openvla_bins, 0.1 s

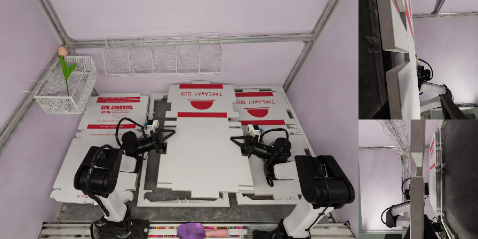R 234 88 818, -90 -34 26, 0 62 79, 8. L -29 74 827, 94 -30 14, -6 -57 -82, 61. Camera 876, -3 -61 -79

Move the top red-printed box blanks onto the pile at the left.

128 128 128 128 128 128 0 128 128 128 128 128 128 166
